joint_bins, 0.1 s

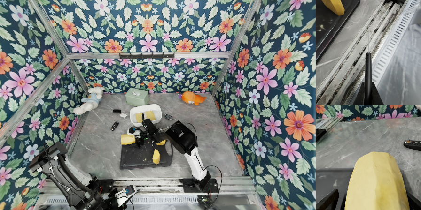R joints 45 125 64 25 -47 -24, 268 130 36, -12 91 -40, 99 10 -8, 92. L joints -133 64 36 -47 -39 -68, -58 85 92, 32 -57 -76, -87 -50 1, 9. Camera -112 -63 889, 63 0 -78, -1 -100 -1

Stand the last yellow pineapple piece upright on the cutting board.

128 127 128 128 128 128 255 128 128 128 128 128 128 1
